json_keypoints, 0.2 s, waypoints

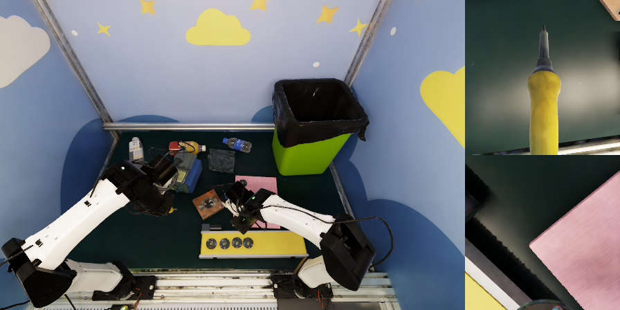R 203 -101 79, 16 16 -97, 74 -68 1, 39. L 192 168 213, 14 -2 -99, -18 -98 0, 14. Camera -121 -53 879, 64 -2 -77, -1 -100 1
{"right": {"points": [183.6, -119.5, 196.1, 181.2, -80.7, 78.8, 224.5, -120.4, 79.5]}, "left": {"points": [175.4, 171.2, 332.0, 188.7, 151.6, 213.1, 195.0, 184.9, 213.2]}}

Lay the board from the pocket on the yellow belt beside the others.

{"right": {"points": [159.9, -153.1, 203.3, 159.5, -113.8, 87.4, 198.1, -143.1, 87.5]}, "left": {"points": [175.5, 171.1, 331.9, 189.9, 158.1, 213.1, 193.7, 178.1, 213.1]}}
